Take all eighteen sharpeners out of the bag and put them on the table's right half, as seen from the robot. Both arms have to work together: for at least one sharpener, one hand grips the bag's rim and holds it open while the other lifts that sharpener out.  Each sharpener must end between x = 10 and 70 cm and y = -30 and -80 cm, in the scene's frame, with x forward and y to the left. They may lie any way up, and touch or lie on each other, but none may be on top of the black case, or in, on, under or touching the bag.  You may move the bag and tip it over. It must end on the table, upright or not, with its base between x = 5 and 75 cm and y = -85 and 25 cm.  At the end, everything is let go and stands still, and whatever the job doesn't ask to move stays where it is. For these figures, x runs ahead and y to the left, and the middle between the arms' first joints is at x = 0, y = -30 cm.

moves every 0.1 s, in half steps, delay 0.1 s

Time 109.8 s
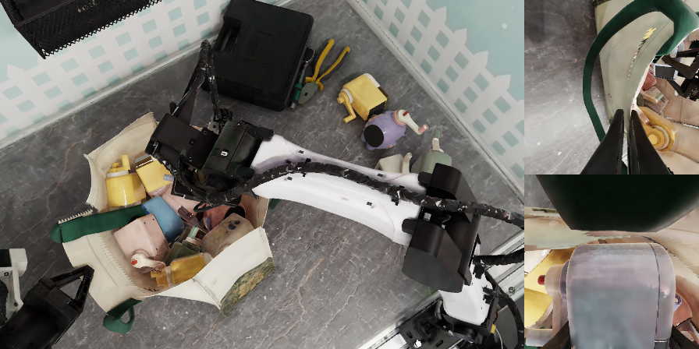C570 R473679310472594518595531490060 L436662271530561573557427537004

R580518647534532479500 L516500456501522510497
R580518647534532479500 L516500456501522510497
R581518646534532479500 L516500456501522510497
R580518647536534477500 L516500456501522510497
R500500500500500500500 L500500500500500500497
hold
R505502508
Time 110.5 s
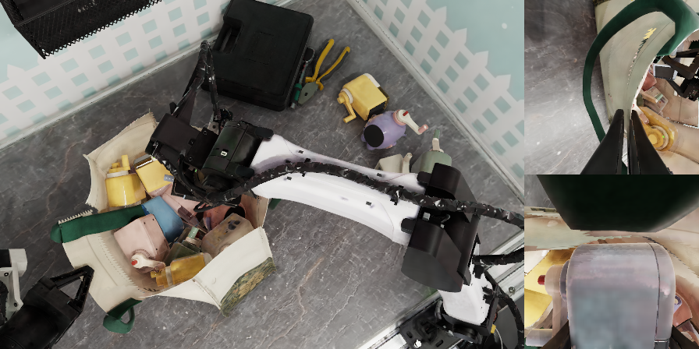C570 R473679309472594518595530490060 L436663271530561573555426539003

R503500514 L501500498502504504497
R503500514 L499500497501504506497
R503500514 L499500497501506506497
R502500515 L499500497501504506497
